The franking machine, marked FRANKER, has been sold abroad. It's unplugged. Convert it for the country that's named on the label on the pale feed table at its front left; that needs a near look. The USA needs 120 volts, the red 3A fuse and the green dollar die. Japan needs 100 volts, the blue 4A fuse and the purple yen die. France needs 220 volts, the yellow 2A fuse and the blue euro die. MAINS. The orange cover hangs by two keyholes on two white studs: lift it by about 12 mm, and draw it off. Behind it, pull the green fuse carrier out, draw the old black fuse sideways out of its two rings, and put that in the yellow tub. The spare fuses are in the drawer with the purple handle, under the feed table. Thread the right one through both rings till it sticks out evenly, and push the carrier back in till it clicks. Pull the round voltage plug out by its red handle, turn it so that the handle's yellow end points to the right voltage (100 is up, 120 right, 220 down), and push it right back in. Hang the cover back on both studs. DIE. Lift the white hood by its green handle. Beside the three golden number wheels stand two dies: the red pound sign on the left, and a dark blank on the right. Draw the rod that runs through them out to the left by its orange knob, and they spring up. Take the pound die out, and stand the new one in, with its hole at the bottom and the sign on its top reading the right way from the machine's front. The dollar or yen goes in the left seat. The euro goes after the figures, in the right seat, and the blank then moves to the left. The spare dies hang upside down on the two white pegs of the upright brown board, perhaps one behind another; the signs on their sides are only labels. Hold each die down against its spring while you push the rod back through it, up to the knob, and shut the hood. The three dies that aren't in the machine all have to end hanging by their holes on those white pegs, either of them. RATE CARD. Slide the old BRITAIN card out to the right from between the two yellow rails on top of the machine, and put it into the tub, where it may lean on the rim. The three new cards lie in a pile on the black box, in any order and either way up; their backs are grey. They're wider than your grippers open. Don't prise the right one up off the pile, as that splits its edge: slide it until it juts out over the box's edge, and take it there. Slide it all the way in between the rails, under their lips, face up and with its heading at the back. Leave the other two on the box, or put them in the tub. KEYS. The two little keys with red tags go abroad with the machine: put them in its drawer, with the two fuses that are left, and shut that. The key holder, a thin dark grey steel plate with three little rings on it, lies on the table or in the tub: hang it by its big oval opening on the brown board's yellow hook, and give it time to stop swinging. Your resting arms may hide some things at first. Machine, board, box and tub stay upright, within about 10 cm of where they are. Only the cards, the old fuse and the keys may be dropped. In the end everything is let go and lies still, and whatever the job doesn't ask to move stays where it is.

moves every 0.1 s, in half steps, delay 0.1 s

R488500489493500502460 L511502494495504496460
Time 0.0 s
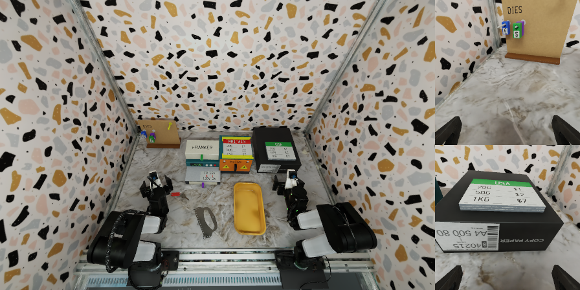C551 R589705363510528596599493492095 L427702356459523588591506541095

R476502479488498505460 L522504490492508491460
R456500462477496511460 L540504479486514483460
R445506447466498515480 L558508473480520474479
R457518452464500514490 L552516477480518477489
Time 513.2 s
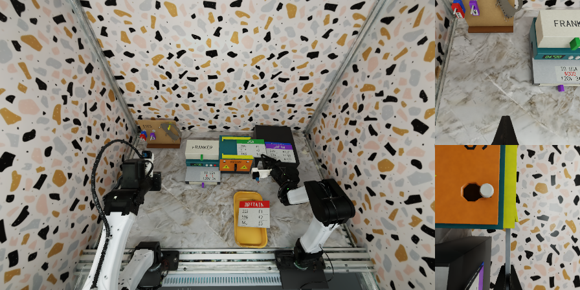C551 R561690385456503590498400502004 L438667341498570571600498504000

R492502503
R492502503
R492502503
R492502503
R495502503
R495502503
R495502503
R495500503
R495500503
R495500503
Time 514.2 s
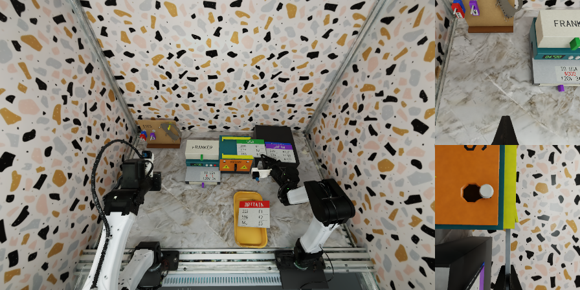C551 R561690385456503590498400503004 L438667341498570571600498504000

R495500503
R495500503
R495500503499498502523
R495500503499498502523
R497498500500500500517
R508498499
R511496499
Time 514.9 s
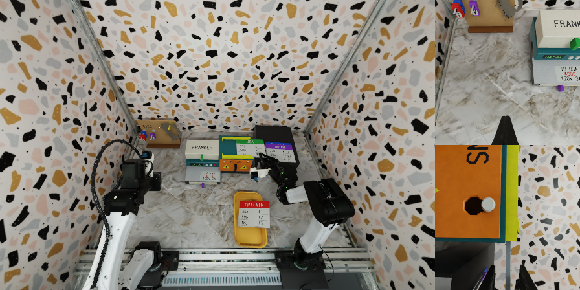C551 R559690386454506589499400506026 L438667341498570571600498504000

R511494499
R524494500
R534496498
R558496497502502501500
R568496495500500503500
R554496496488496511500
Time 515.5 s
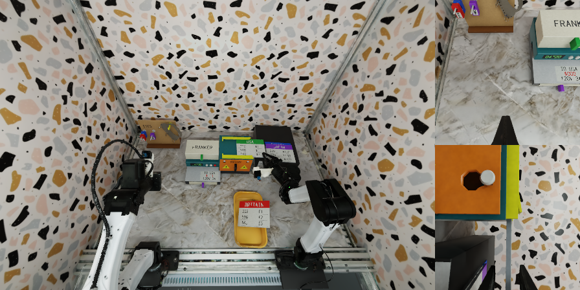C551 R565690387457506590499400506026 L438667341498570571600498504000

R532494496478494516500
R510492501469490523500
R501492508462492528500
R502498513455494533500
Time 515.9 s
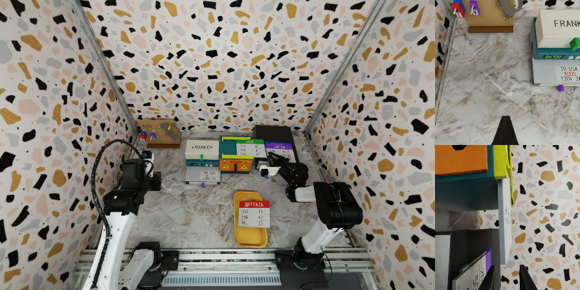C551 R571689387455510589506401514026 L438667341498570571600498504000

R504506511450494533500
R505510510447496533500
R505510510447496533500
R502510507446496535492
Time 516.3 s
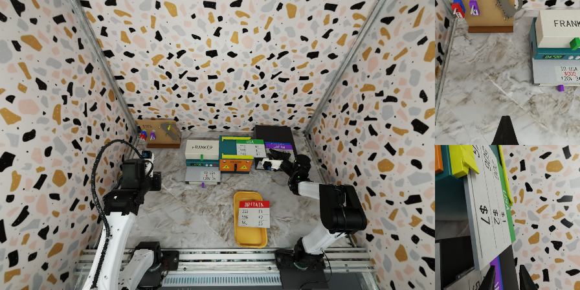C551 R571688390451521585520408534026 L438667341498570571600498504000

R502510504446496535492
R503508503446496535486
R502508501446494535488
R500512497459496525491
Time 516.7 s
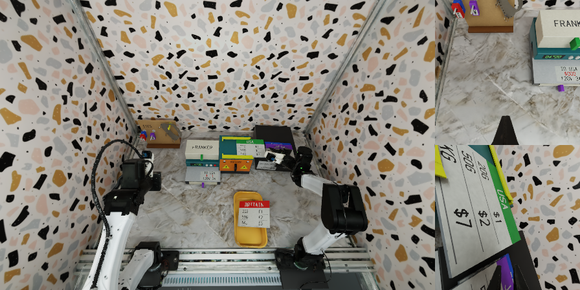C551 R572687393447531579533422553010 L438667341498570571600498504000

R498520490470496519495
R496530486478496510500
R498526490483496507500
R494520495488496505500
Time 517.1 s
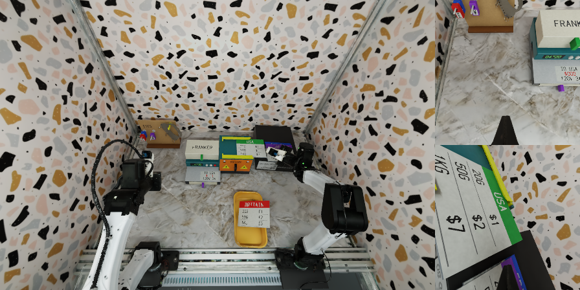C551 R572687392444535575538431561000 L438667341498570571600498504000

R488516495490498505500
R477510499495498503500
R466506499
R457506500
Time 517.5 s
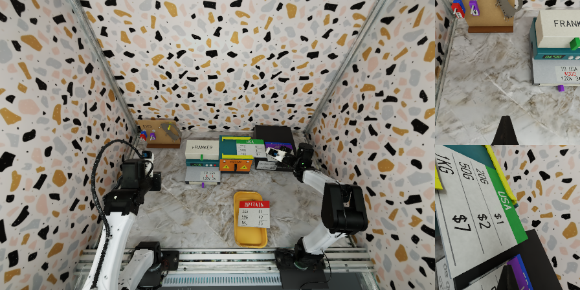C551 R571688392443537573539434564000 L438667341498570571600498504000

R453506502
R458504503
R462504504
R458508503
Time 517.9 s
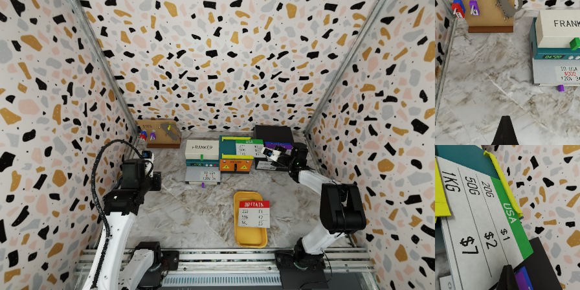C551 R564688392441536572538434564000 L438667341498570571600498504000

R458508503
R459508501
R459510501
R460512503
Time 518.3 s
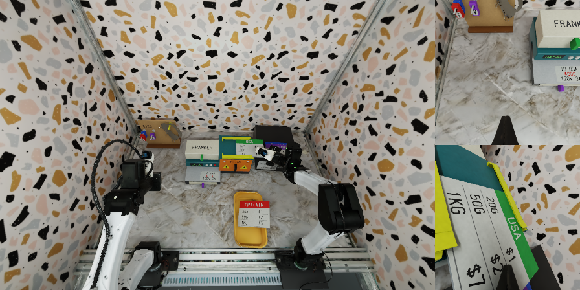C551 R557687392441536573538433564000 L438667341498570571600498504000

R460514503
R462516501494502500500
R465518501494502500500
R470518503494502500500
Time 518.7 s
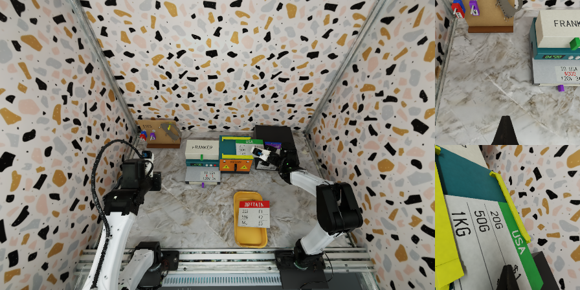C551 R552686392441535573539433563000 L438667341498570571600498504000

R472518505496502499500
R472518505496502499500
R472518502494502498500
R479518503494502498500
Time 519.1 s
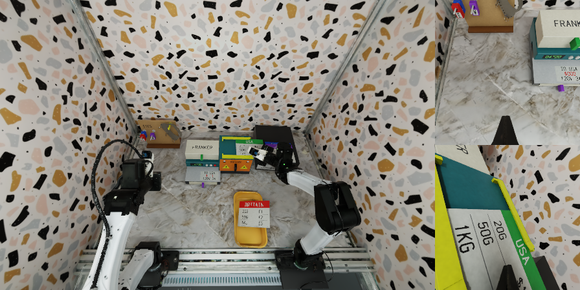C551 R548686392441535573539433563000 L438667341498570571600498504000

R487520502494502498500
R495520503494502498500
R497520503494502498500
R497520503494502498500
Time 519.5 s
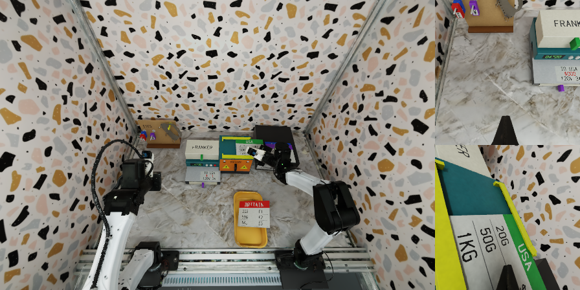C551 R546686392441535573539433563000 L438667341498570571600498504000

R496518502494502498500
R507518501
R520516499
R540512497
R549508495
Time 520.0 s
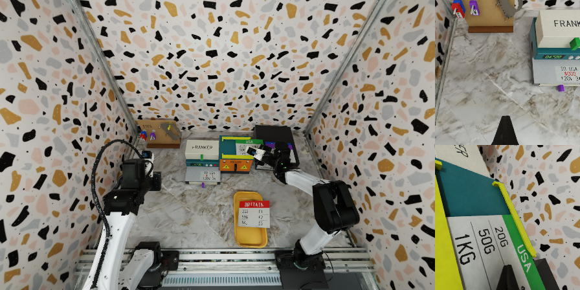C551 R546686392441535573539433563000 L438667341498570571600498504000

R558506495
R558504495495502496530
R550502491495500496530
R543506487495500496521
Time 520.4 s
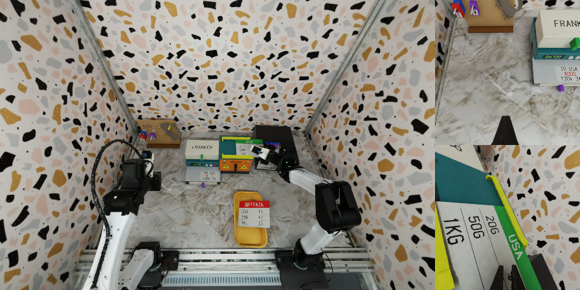C551 R552684394441533574540433562019 L438667341498570571600498504000

R534518482491498495500
R533518484491500495500
R537516485492502493500
R539514486494502495500
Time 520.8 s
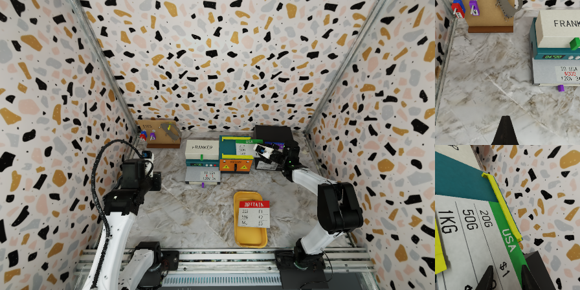C551 R555684394440533573540434563030 L438667341498570571600498504000

R539512486494502495500
R532510488494502495500
R525512487494502495500
R516508488495500496500
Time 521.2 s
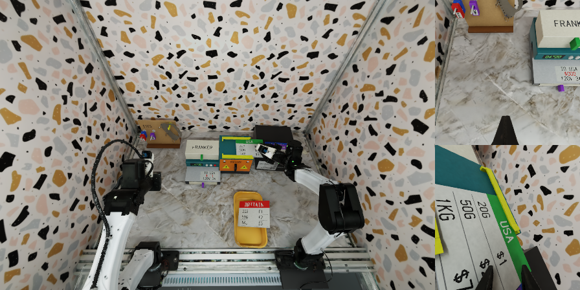C551 R558684394441534573540434564030 L438667341498570571600498504000

R515508486497500495500
R515508486495500496500
R515508486495500496500
R511508488
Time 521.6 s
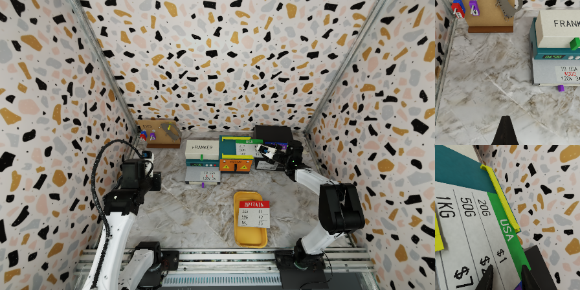C551 R559684393441535573540434564030 L438667341498570571600498504000

R506504490
R499504492
R498502493
R498502496
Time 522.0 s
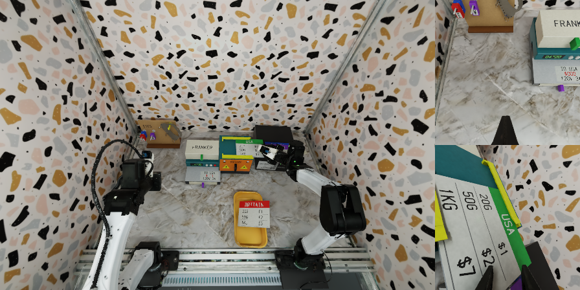C551 R561685392442537573539434564030 L438667341498570571600498504000

R497502497
R496502499
hold
hold
hold
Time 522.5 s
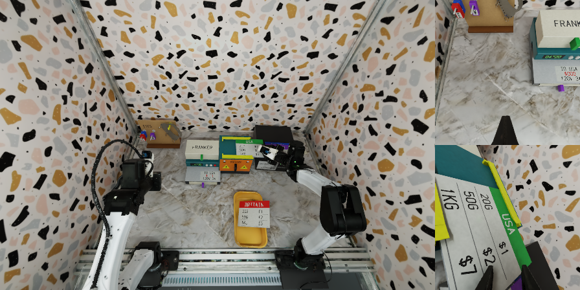C551 R561685392442537573539434564030 L438667341498570571600498504000

R506498500500500500492
R513494501500500500492
R529490504500500500484
R547484507503502500486
R556484509504502498488
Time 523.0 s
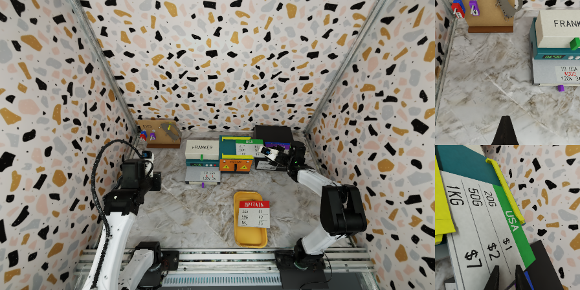C551 R563687391442539571539437567014 L438667341498570571600498504000

R555482510510498498492
R538488512510496498500
R524494513513496498500
R507508514511496499500
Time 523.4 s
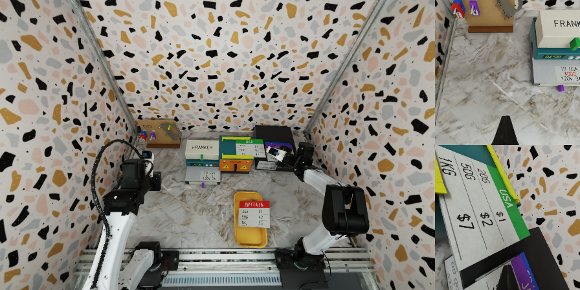C551 R571688390443540572540438567000 L438667341498570571600498504000

R500520516511496499500
R501512517511498499500
R501494520513498498500
R503476521517500496500
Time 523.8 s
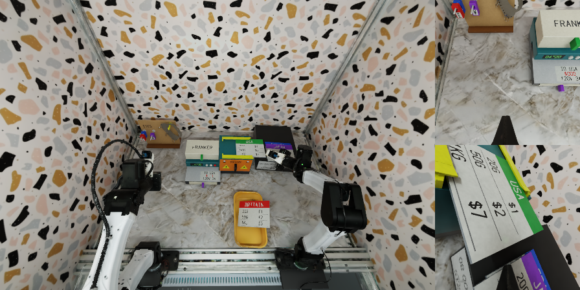C551 R571694390442542570540440569000 L438667341498570571600498504000

R503472521517500496500
R496474520515500498500
R490474521515500498500
R476478519513500498500
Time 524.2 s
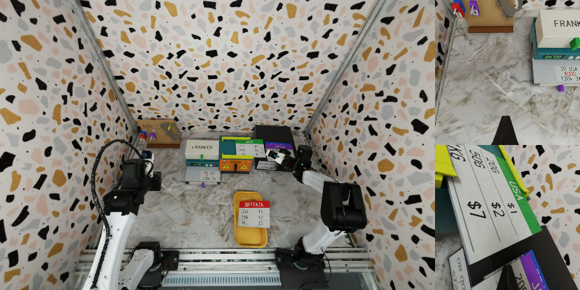C551 R571693390442540570539438568000 L438667341498570571600498504000

R467480516511502499500
R457484516508502499500
R457486516507504501500
R461488517506506500500
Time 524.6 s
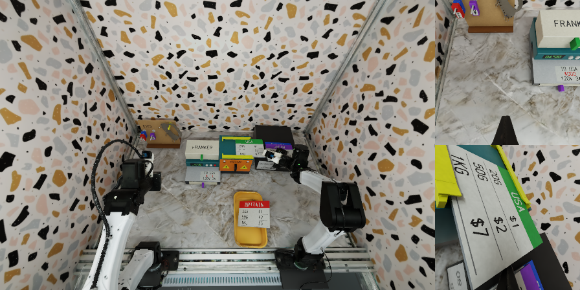C551 R566692391440539570537436567000 L438667341498570571600498504000

R461488517506506500500
R461488517506506500500
R461488517507508501500
R463486518507508501500
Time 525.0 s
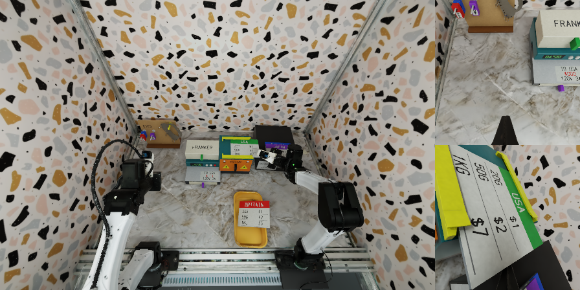C551 R559692391440539570537436567000 L438667341498570571600498504000

R464486517506508502500
R469486518506508502500
R473484519506506502500
R473484519506506502500
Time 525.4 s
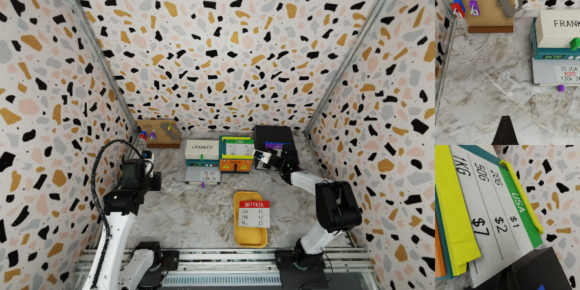C551 R554692390440539570537436567000 L438667341498570571600498504000

R474482520507506501500
R473480522507506501500
R470476522509506502500
R472476520509504502500
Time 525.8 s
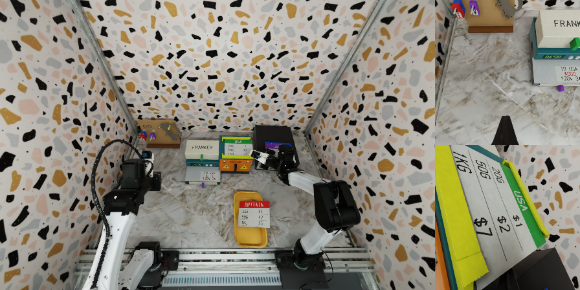C551 R552693390442541571538436567000 L438667341498570571600498504000

R471472518510500504500
R473470516510498504500
R471470515510496506500
R471470515510496506500
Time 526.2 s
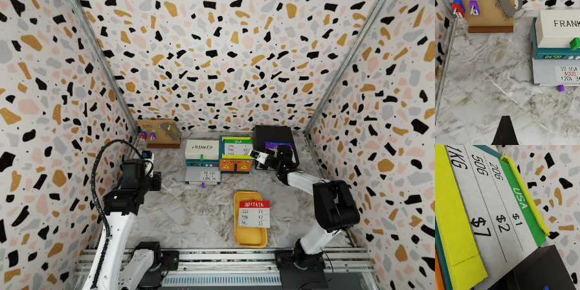C551 R552694391445542572539436567000 L438667341498570571600498504000

R471470515510496506500
R481466513512494505500
R491464508510494504500
R509458502510492504500
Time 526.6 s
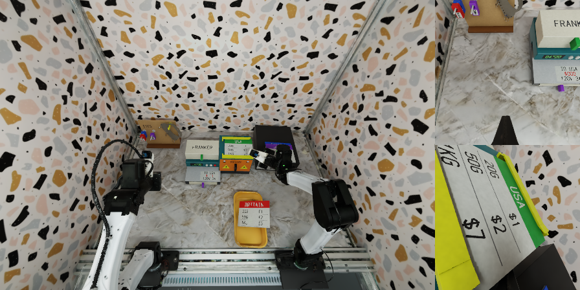C551 R552694392446542573540436566000 L438667341498570571600498504000

R523452501510492504500
R528452501510492504500
R537452500509494502500
R541456499507496501500
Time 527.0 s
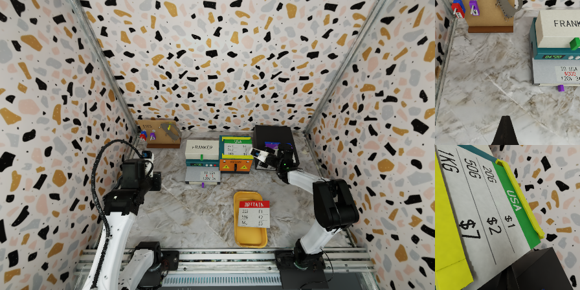C551 R552692392442540572539437567000 L438667341498570571600498504000

R545456500507500498500
R547460498505504497500
R545468497505504497500
R545472497504504495500
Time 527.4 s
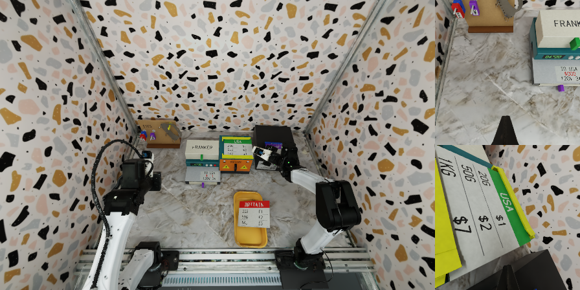C551 R554688393440537570538436567000 L438667341498570571600498504000

R548474500504506495500
R548472500504506495500
R541472499504506495500
R535474499504506495500
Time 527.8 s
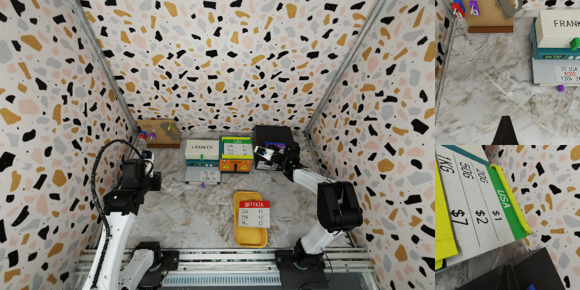C551 R557688392439537570538436567000 L438667341498570571600498504000

R533478499504506495500
R533480499503506497500
R533480499503506497500
R527480500503506497500
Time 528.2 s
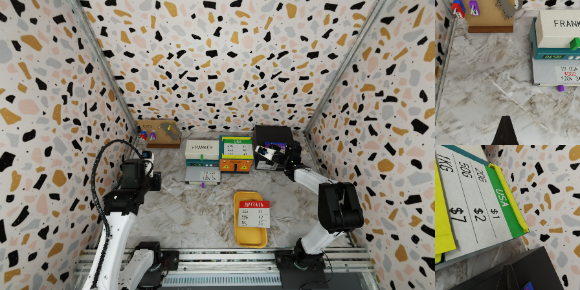C551 R558686392440538571538436567000 L438667341498570571600498504000

R516488500
R504498501
R503506500
R502506501
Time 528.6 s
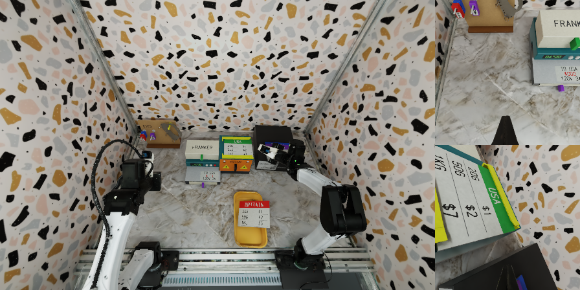C551 R560684392441537572538434565000 L438667341498570571600498504000

R503504503
R502504501
R503504503
R502504501
R503502503
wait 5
R494508500
R489512501
R480520501
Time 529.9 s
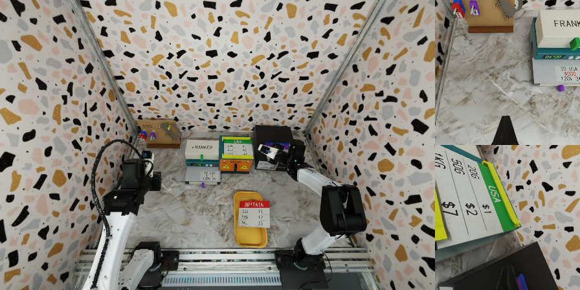C551 R561684392442538572539434565000 L438667341498570571600498504000

R473526503
R470534501
R473534498
R476530495
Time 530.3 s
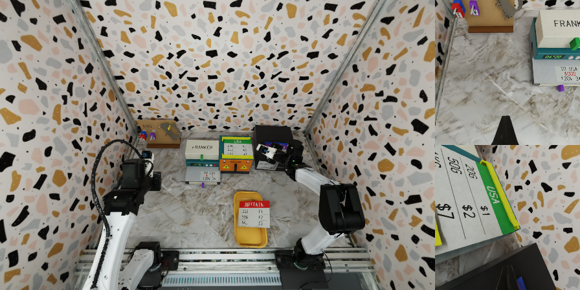C551 R559685394443537573538433563000 L438667341498570571600498504000

R477530493
R473532492
R470536492495498503500
R471534491495498503500
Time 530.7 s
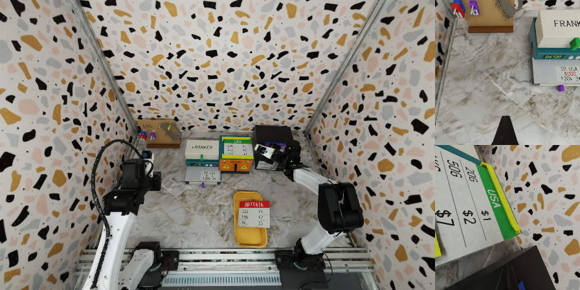C551 R557685394443536574539432563000 L438667341498570571600498504000

R475530492495500503500
R481528491493500502500
R484526491493500502500
R487528491493498502500
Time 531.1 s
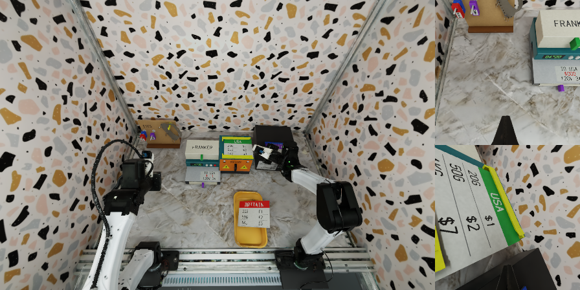C551 R555686394443536574539432562000 L438667341498570571600498504000

R488526489493498502500
R488526489493498502500
R488526489493498502500
R489524491
R492518493
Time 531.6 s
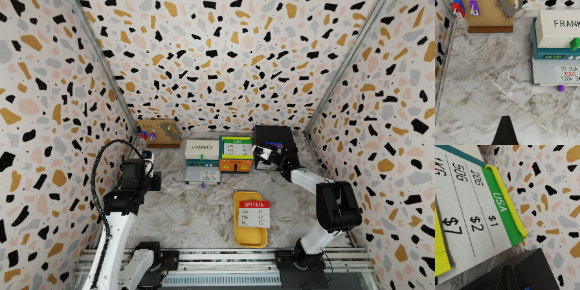C551 R554687394443537573539434564000 L438667341498570571600498504000

R497508497
hold
hold
hold
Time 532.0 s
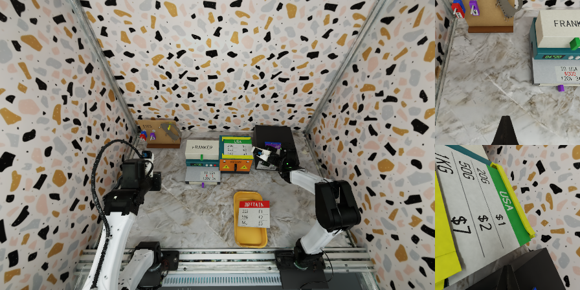C551 R554689393442537573539435565000 L438667341498570571600498504000

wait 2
R497500500
R494500500
R489500501
R483500501
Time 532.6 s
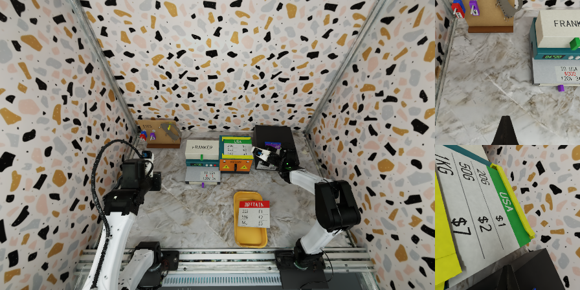C551 R553689393442537573539435565000 L438667341498570571600498504000

R482500503
R482498503
R489498504
R489498504
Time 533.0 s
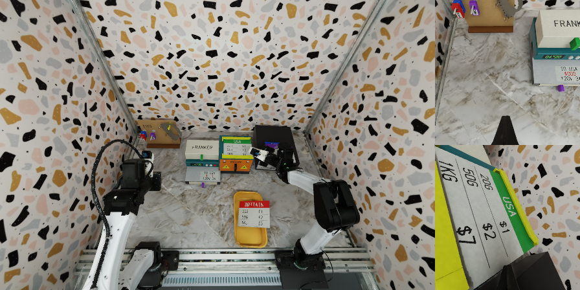C551 R550689393442537572539434565000 L438667341498570571600498504000

R486500504
R489500504
R489500504
R490502502
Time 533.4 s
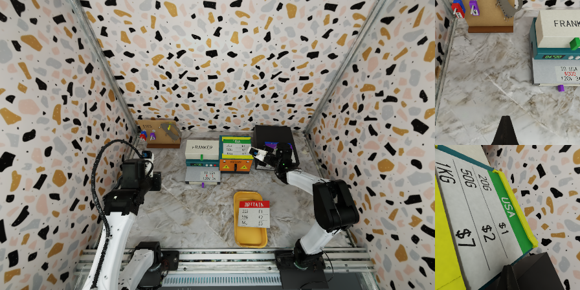C551 R549689393443537574539434564000 L438667341498570571600498504000

R490502502
R490502499
R490502499
R490502499
R492502501
R493502499
R493502496
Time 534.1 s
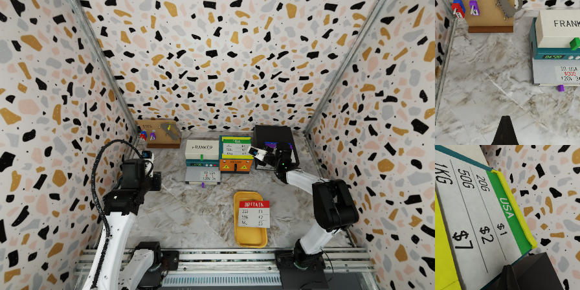C551 R549689394443536574540434563000 L438667341498570571600498504000

R494504495
R494504495
R494504495
R495504496
R495504496
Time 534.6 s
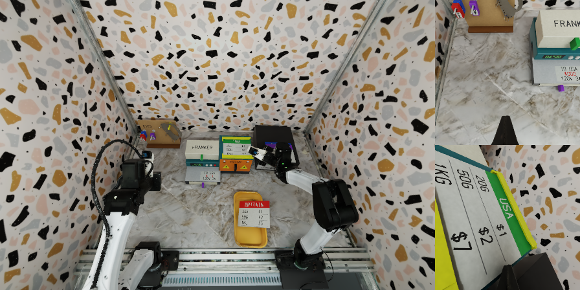C551 R549688394443537574540434563000 L438667341498570571600498504000

R495504496
R495504496
R501502496 L500500500500500500540
R507500495 L500500500500500500540
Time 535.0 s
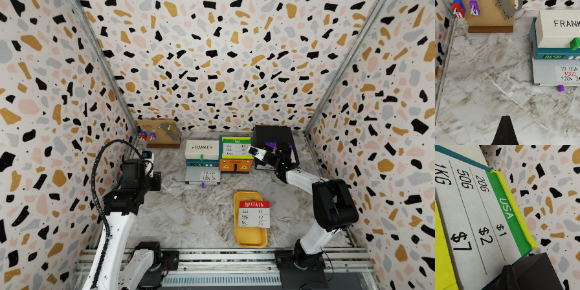C551 R549688394443537574540434563000 L438667341498570571600498504008

R518496495 L500500500500500500523
R531492492
R547480483
R562468475
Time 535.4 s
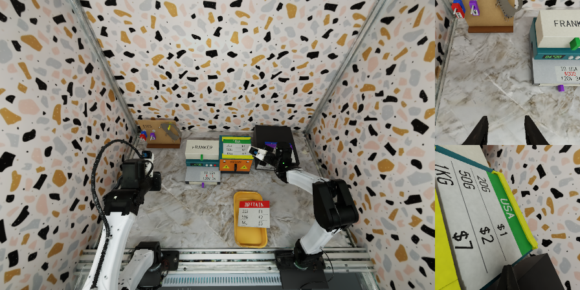C551 R549689393442537572539435565000 L438667341498570571600498504039

R570452466503502497540
R574440467508506497540
R572438470514508496525
R557454481512508495500
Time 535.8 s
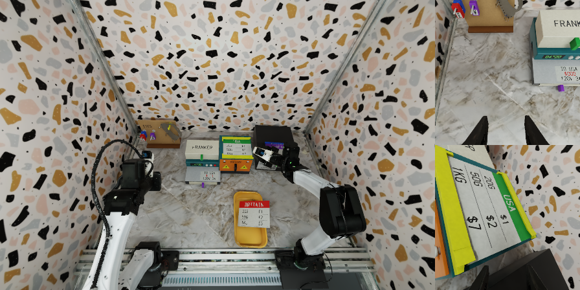C551 R554685388439540569538438569040 L438667341498570571600498504039

R553466485510508495500
R553468488510508495500
R555464489512510495500
R553460491515510495500
